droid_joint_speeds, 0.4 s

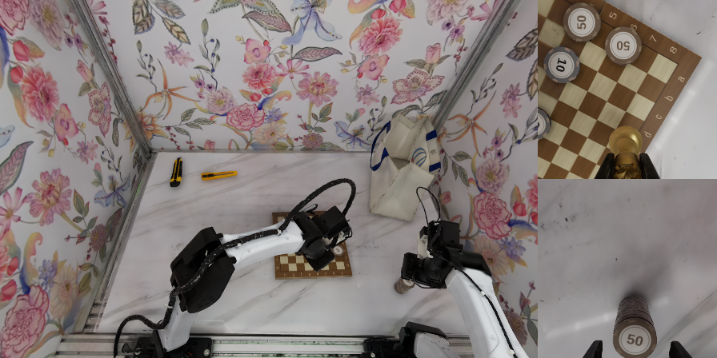R joints -14 56 38 -55 2 4, 190 -349 100, 30 -9 -95, -29 -96 0, 50. L joints -59 115 91 -47 -1 0, 239 -89 92, 18 -27 -95, -85 -52 -1, 19. Camera -123 54 888, 64 1 -77, 1 -100 0

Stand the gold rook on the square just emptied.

[0.02, 0.02, 0.09, -0.08, 0.02, 0.01, 0.49, -0.05, 0.23, 0.27, -0.07, 0.00, 0.00, 0.92]
